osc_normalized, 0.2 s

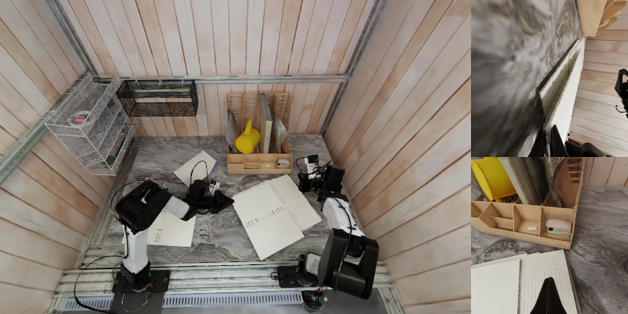R 356 -335 148, 80 29 -52, 25 -96 -15, 0. L 305 -33 22, 20 -89 -41, 13 -39 91, 7. Camera -133 -50 879, 64 -1 -77, -3 -100 -1

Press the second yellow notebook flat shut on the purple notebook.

[0.000, 0.000, 0.000, 0.000, 0.000, 0.000, 1.00, 0.001, 0.003, -0.004, 0.000, 0.000, 0.000, 1.00]
